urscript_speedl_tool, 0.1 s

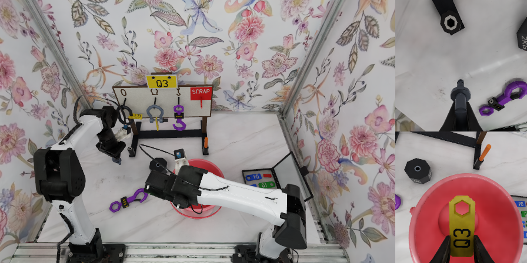R -24 649 320, 5 78 62, 97 -18 15, 27. L -347 758 490, -1 100 -1, 91 0 -41, 11. Camera 880, 1 77 64, 100 -1 0

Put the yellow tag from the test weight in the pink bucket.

speedl(in_tool([0.000, 0.000, 0.000, 0.03, 0.01, 0.03]), a=5) # right
rq_move(131) # right
speedl(in_tool([0.000, 0.000, 0.000, 0.00, 0.00, 0.00]), a=5) # left
rq_move(239) # left
